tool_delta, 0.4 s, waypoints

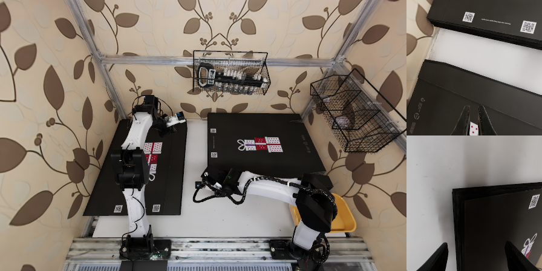R 83 805 384, -5 87 50, -3 -50 87, 66. L -143 706 618, 48 81 33, 30 20 -93, 9. Camera 885, 1 77 64, 100 -1 0

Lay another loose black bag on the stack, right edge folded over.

R487489548505493506501 L498502502499500499499
